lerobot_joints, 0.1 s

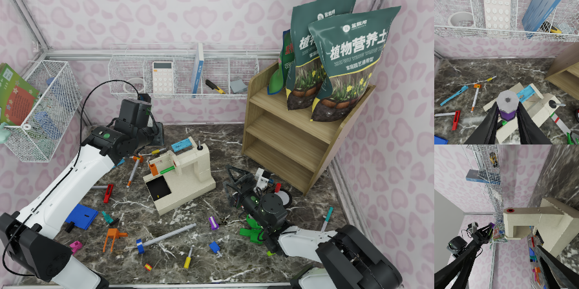R joints 33 77 17 64 -5 93, 309 -88 203, 79 61 6, 2 7 -100, 94. L joints -27 93 97 -45 -14 -18, 421 140 303, 77 -11 -63, -8 -99 9, 26. Camera -122 -55 879, 64 0 -77, -1 -100 -1
{"right_j1.pos": 32.8, "right_j2.pos": 76.7, "right_j3.pos": 17.0, "right_j4.pos": 63.6, "right_j5.pos": -4.5, "right_j6.pos": 93.0, "right_grip.pos": 100, "left_j1.pos": -26.5, "left_j2.pos": 92.7, "left_j3.pos": 97.3, "left_j4.pos": -45.2, "left_j5.pos": -14.2, "left_j6.pos": -17.8, "left_grip.pos": 28}

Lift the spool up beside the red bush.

{"right_j1.pos": 32.8, "right_j2.pos": 76.7, "right_j3.pos": 17.0, "right_j4.pos": 63.6, "right_j5.pos": -4.5, "right_j6.pos": 93.0, "right_grip.pos": 100, "left_j1.pos": -32.1, "left_j2.pos": 91.7, "left_j3.pos": 92.2, "left_j4.pos": -29.1, "left_j5.pos": -22.8, "left_j6.pos": -15.1, "left_grip.pos": 0}
